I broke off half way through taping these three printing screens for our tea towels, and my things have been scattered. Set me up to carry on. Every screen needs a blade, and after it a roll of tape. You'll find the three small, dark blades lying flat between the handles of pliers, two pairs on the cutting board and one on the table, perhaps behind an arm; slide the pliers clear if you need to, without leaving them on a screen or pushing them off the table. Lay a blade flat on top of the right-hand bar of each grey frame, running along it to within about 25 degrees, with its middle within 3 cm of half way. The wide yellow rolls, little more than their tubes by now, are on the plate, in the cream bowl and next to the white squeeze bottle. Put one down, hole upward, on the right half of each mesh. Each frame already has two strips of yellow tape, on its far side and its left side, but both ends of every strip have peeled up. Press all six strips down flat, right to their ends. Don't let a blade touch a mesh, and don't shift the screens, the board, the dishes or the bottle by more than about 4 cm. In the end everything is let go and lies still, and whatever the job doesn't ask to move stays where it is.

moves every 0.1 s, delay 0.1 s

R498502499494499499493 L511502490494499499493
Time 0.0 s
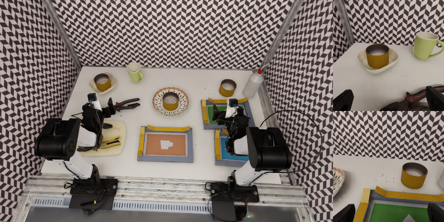C557 R569696394489518598599493513088 L416700406489514598599496511088

R497504497487498497493 L522503480487499498493
R496502497486498497500 L525504476485498497500
R495503497483497496492 L523510471481496497492
R493515495478497495492 L521525468474494497493
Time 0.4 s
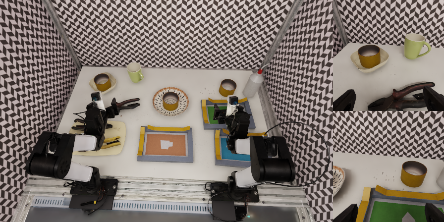C557 R569693394489525596599493513078 L425695400493519598599493509079

R493520493477497495500 L518527471474494498500
R492518491476496495493 L518520470475493498492
R494517490476496494493 L517519468475492499492
R494514491479497495500 L515517469477492499500
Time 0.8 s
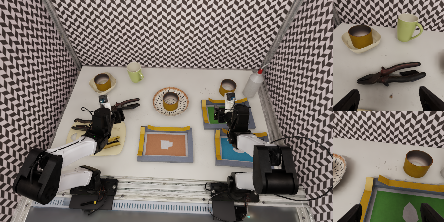C557 R567696394487542590598493517069 L433700392493537592599493510070

R494512490478497495493 L515514467477492499493
R493513488477497495493 L515514465477491500493
R495509490480497495500 L513511468479492500500
R496511489479497494492 L514510466479492500492
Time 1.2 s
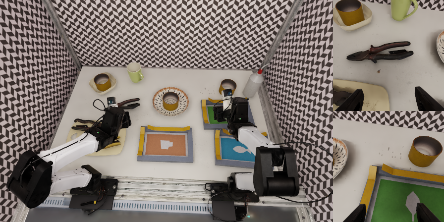C557 R564697393486560579597494522061 L445702382495557582599492512062

R496515487477497494492 L513512464478491501492
R496515488478497494500 L511511467480491502495
R496513487478497494493 L514509465479492501492
R496513486477497494493 L513509464479491501492
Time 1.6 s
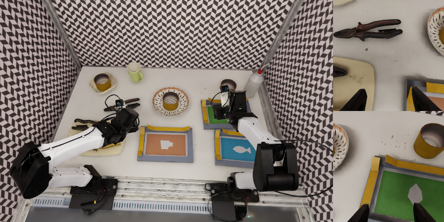C557 R563699392486574566596495526050 L453704372493572569598493516051

R497512487479497494500 L512507467481492501500
R496511486478497494492 L516507464480494500493
R497511484477497494492 L516508462478494500493
R497510485479497494500 L515506465480495501500
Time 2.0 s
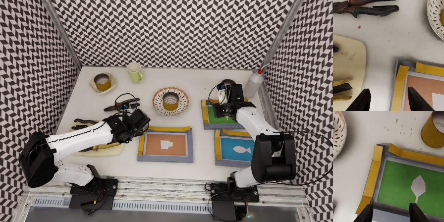C557 R562700392488585551596497529039 L461706363493583556598495521041

R497509484478497494493 L517506464479495501492
R497510482478497494493 L515506464479495501492
R497508484479497494500 L515505465479495501495
R499507484484497495500 L506504473484496502500
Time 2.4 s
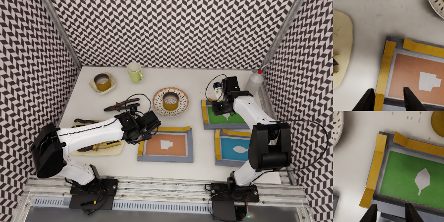C557 R560702391490593535595499531033 L470707354494591541597495524034

R500506484485497496493 L503503476486496503493
R500505485487498496493 L502502477487497503493
R499504488488498497500 L504501479488498503495
R498504489489498497500 L503501481489498503500
